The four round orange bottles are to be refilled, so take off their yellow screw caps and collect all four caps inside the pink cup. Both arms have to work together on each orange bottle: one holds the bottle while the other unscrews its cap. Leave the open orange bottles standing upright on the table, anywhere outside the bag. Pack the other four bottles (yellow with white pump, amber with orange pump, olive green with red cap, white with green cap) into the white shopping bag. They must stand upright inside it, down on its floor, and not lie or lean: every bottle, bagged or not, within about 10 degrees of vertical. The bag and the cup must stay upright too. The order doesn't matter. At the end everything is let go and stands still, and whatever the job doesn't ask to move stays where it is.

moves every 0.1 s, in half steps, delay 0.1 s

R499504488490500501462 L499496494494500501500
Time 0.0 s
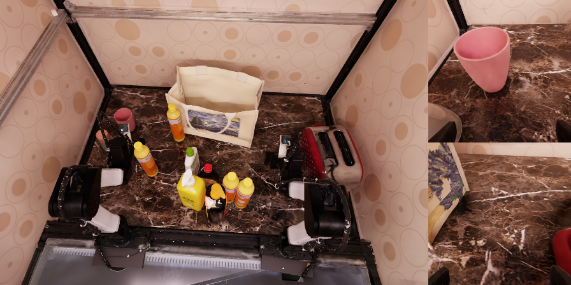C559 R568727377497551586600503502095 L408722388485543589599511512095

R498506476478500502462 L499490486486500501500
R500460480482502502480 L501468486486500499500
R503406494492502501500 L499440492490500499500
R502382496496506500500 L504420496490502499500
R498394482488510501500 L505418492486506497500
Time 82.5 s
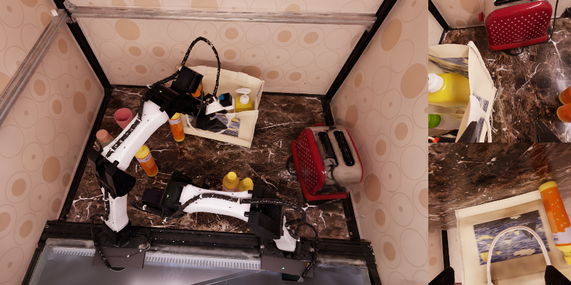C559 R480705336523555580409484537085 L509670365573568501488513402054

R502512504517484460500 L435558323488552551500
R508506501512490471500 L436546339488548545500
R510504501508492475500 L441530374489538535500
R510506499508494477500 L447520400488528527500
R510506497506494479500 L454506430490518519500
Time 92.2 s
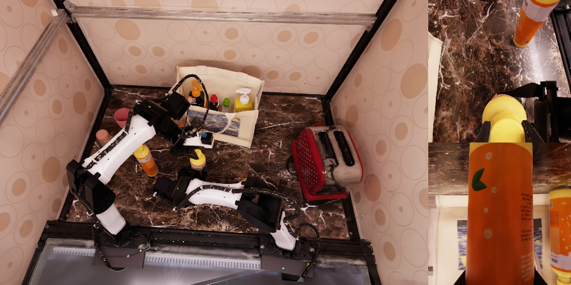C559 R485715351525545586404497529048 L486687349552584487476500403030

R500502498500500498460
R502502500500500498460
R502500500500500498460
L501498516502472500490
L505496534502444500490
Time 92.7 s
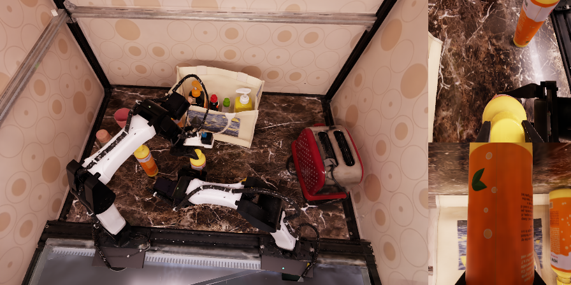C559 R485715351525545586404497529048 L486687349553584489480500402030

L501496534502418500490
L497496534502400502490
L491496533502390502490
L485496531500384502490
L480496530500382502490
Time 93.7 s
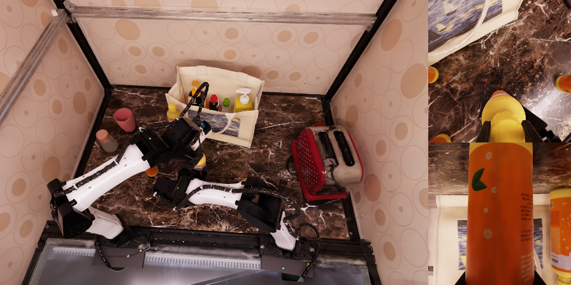C559 R485715351525545586404497529048 L485687350533585542579499439030

L462498507502386504490
L464500505501390506490
L468502503501406508490
L474502502501420510490
L479480510507442507490
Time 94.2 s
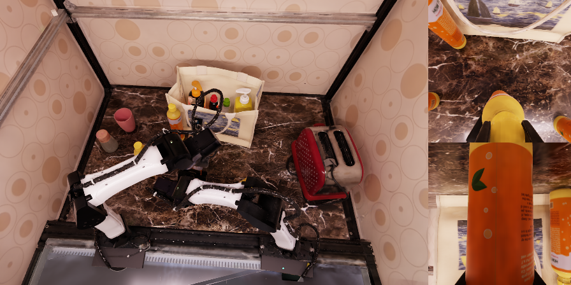C559 R485715351525545586404497529048 L485685350505584553600500491030

L483458515514460503490
L489448511520478500490
L491438507528488500490
L493442507526492500490
L491452509522494498490
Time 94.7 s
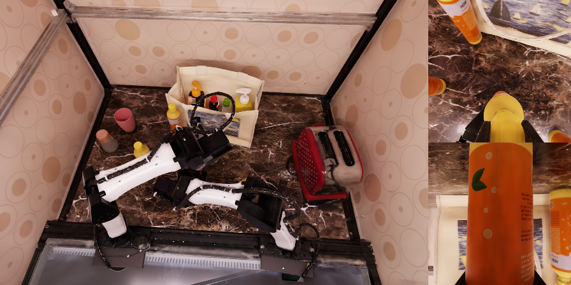C559 R485715351525545586404498529048 L485682349496582557600502505030

L493458509516496497490
L491462511514496497490
L489464511514496499490
L491464513514496497490
L491466513514496497490
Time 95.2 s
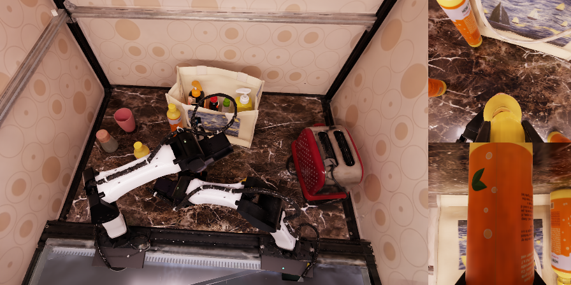C559 R485715351525545586404498529048 L485681349497581558600501505030

L489470513512496499490
L489478509510496499490
L490484505506498499490
L492490503
L496496500
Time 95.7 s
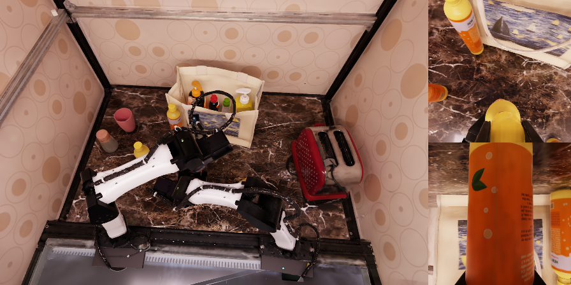C559 R485715351525545586404498529048 L484677350496578563600500506030

hold
hold
hold
R498500500500500502539 L485504511494496504490
R498500500500500502539 L470504521491494507490
R498500500500500502532 L444510547485486511490
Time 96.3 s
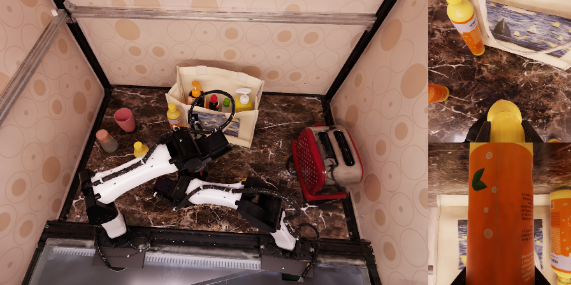C559 R485715351525545586404498529085 L481676352494578562600501509030

L423522567477480516490
L405538582467478519490
L399558589460478521490
L395574589454484520490
L397580587451490516490
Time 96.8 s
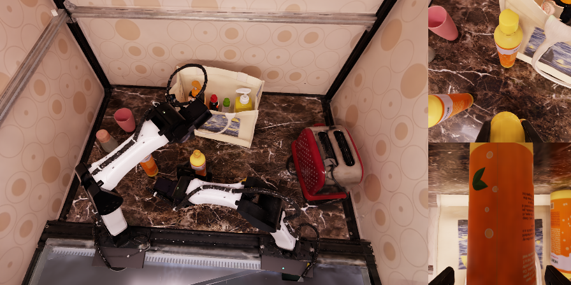C559 R485715351525545586404498529085 L460678370476583550595510529030

R508492479498504498500 L399580583451498508490
R520484456498508494500 L401580583452504502490
R508466429498508496500 L403582584453512494490
R488450409 L405586586457518488490
R483450399500504500500 L405588586462526481490
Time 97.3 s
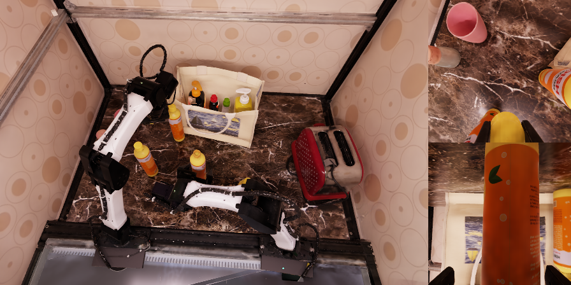C559 R483708341525546585405497530085 L431690391471592525592520532030

R496462400498504500500 L407590588470532474490
R534484405496506498500 L405586590479536470490
R558496407492506499500 L404584596489536467490
R598502403490504501500 L411578590495534468490
R632496401490498505500 L419574581501532470490
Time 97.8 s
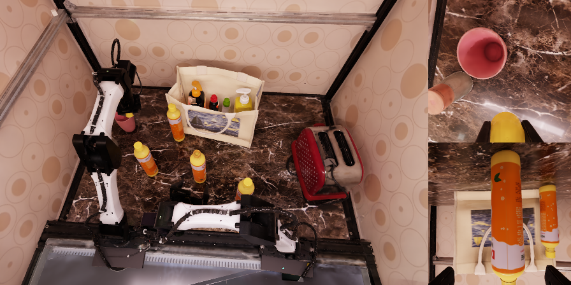C559 R488706322523547585404497527085 L405702406486597518597510522030

R659490408493488509500 L445564561502528476490
R666492422495480510500 L466554545502522480490
R654506447498474504500 L493540533503518484490
R638516468502470500500 L512532525501514486490
R599522486504476496500 L520530518501512488490
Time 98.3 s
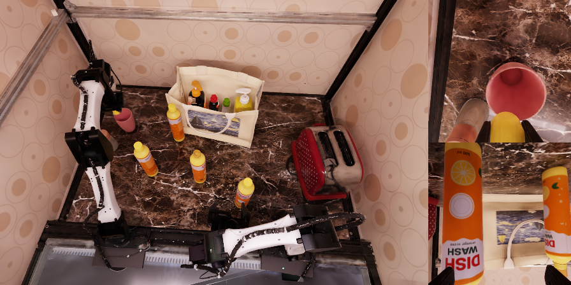C559 R518705310508548588401496511085 L395706411492598520599504515030

R572518494506480496500 L517530517499508488490
R534508499506488496500 L515534513497506490490
R516504501506494498500 L515534511497506490490
R504498502 L513530511497504492490
L509524507498502494490
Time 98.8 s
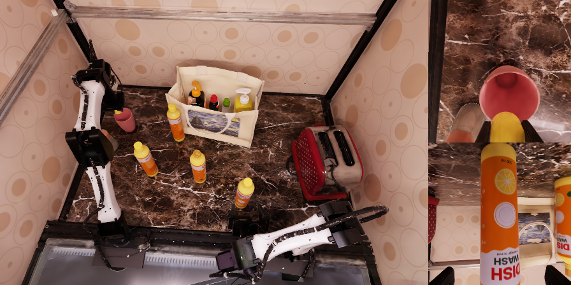C559 R526707309501546589400497503085 L397707413496598521599501513030

R504500502 L504516502
R504500502 L502508500
R504500502
hold
hold
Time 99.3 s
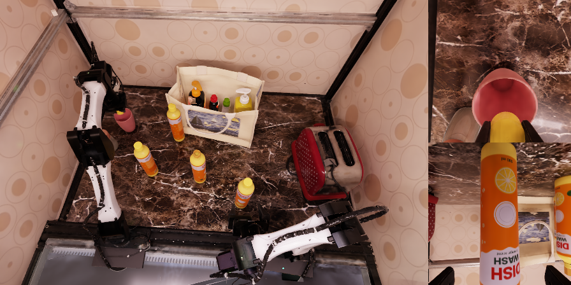C559 R526707309501545589400497503085 L397709413498598521599499512030

hold
hold
R485510511500492498500 L497514508502500502490
R468518525498486498500 L496526520506500501490
R470526547498488500500 L496542522
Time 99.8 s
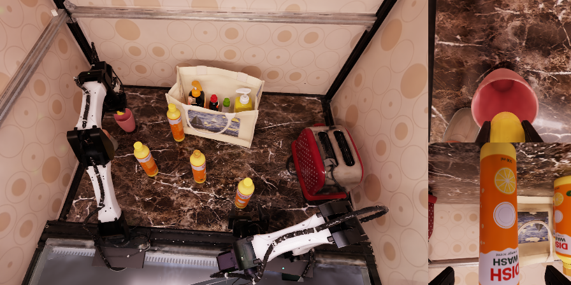C559 R526709310500545589400498501085 L397712413498598520599499512030

R475524562500494504500 L496544522504500502490
R483524564502496504500 L496536520
R487520559502498502500 L496528520
R486514545 L497528512
R487506535502496504500 L499526508502500500490
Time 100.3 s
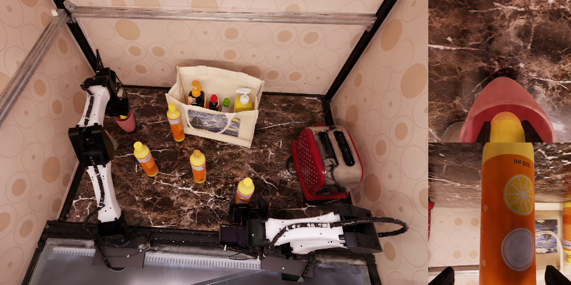C559 R529715322503546589400500504085 L397721415498598519599499512030

R482500520502496506500 L499512508
R479496510501496506500 L497498510
R480496506501496506500 L499498508
R484496505 L498498504
R486498505
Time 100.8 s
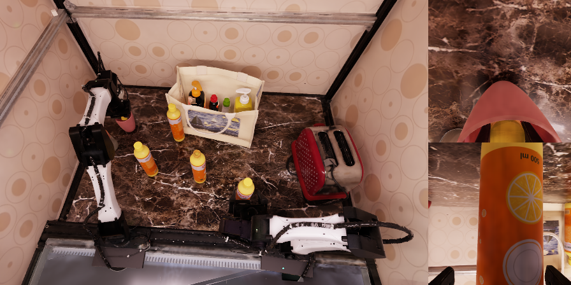C559 R528715324502545589400500502085 L397723416498598520599499512030

R488498503
R490498503
R494500501
hold
hold
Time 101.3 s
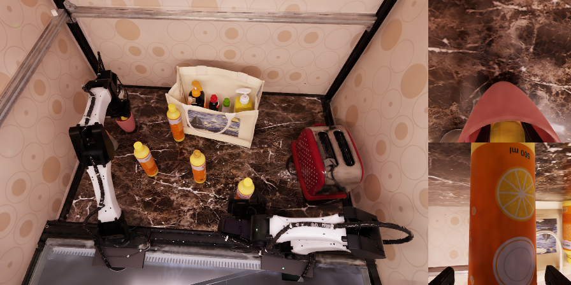C559 R527715325501544590400498502085 L397723416498598520599499512030

hold
hold
hold
R500500500498500500460 L500498502500500500514
R500500500500500500460 L500498502500500500507
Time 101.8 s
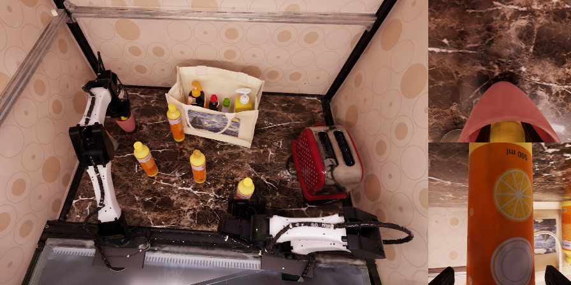C559 R526715324501545589400498502059 L397723416498598520599499512035

R500498500500500500460 L500498502500500500506
R500498500500500500460
R500498500500500500460
R500498500500500500460
R500498500500500500460
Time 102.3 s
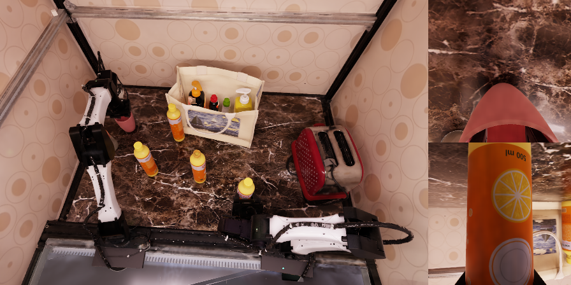C559 R526715324501545589400498502048 L397723416498598521599499512037

R500498500500500500460
hold
hold
L501484486496500500500
L504468472492500499500
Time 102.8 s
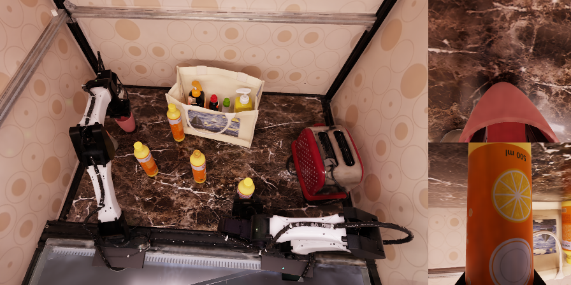C559 R526715324501545589400498502048 L397723416498598520599499512037

L505446465490500499500
L505430463492502499500
R498490504504502502490 L511416469498506498500
R497480506508502505490 L520414470500512498500
R503462508512504503490 L553406465502526496500
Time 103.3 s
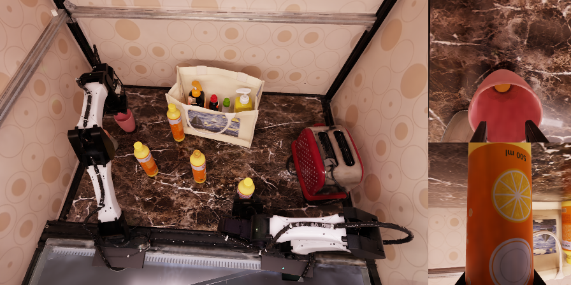C559 R526715324501545589400498502048 L398708412499598520600499509037

R507442509514506501490 L587398465508542495500
R505424510516506503490 L628404451507560493500
R499406512519508510490 L653398437511570493500
R477406510520508518490 L658386422515578491500
R462414507520508520490 L655386413519582490500
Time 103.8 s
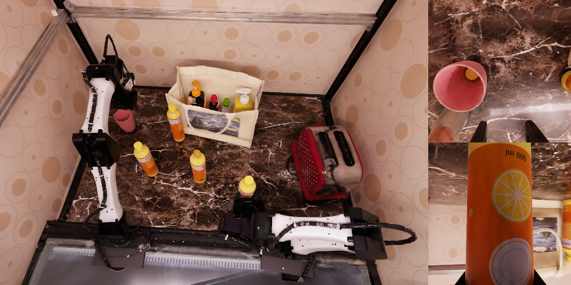C559 R527708324502546589400499502048 L420695406509597521597497476037

R430442502519504514490 L649402405517584491500
R405466498519502510490 L646422397515588491500
R404480508519502510490 L645438389513590491500
R411480520519504514490 L645446381513594489500
R436480525522506518490 L640452374513596487500
